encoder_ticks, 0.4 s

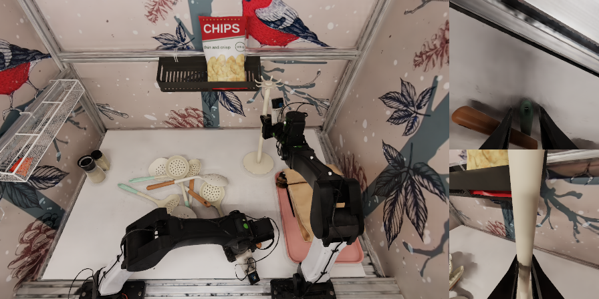R joints 5 103 74 17 -17 -2, 547 -211 265, 90 38 -20, 38 -93 -4, 18. L joints -74 126 94 -55 -3 83, 128 -102 15, 6 -2 -100, -39 92 -4, 36. Camera -113 -56 874, 64 0 -77, -1 -100 0
2110,3220,2892,2241,1849,2029,18,1209,3487,3117,1420,2016,2990,36

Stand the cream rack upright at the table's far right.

2032,3245,2936,2285,1897,2036,0,1208,3464,3174,1344,2019,2993,37
